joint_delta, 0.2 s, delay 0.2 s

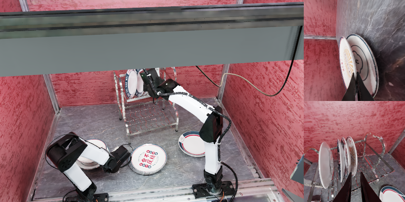R joints 47 101 115 -45 48 28, 401 -56 408, 94 -9 -33, -12 -99 -7, 21. L joints -51 77 20 -16 -59 12, 230 250 53, 75 43 -49, -36 -36 -86, 5. Camera -629 64 1076, 79 -8 -61, -11 -99 0

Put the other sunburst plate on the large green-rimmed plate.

R485522516495503501501 L492516493511498487495
